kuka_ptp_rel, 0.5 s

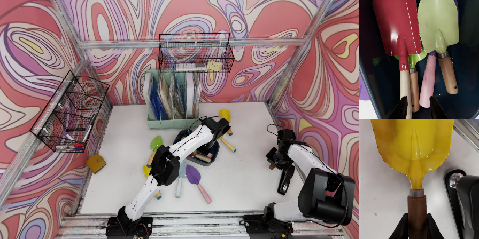R joints -17 84 50 -46 9 33, 256 -409 55, 14 -20 -97, -78 -63 2, 21. L joints -51 140 135 -83 -11 -107, 329 -44 87, 17 10 -98, 83 -55 9, 27. Camera -102 69 872, 63 1 -78, -1 -100 -2

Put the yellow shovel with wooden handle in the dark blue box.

R: PTP_REL {A1 4.58, A2 -1.83, A3 10.86, A4 -12.60, A5 -0.81, A6 -7.80}
R: GRIP(4.6)
L: PTP_REL {A1 -5.26, A2 -14.05, A3 -18.53, A4 5.16, A5 -1.75, A6 3.35}
L: GRIP(34.8)
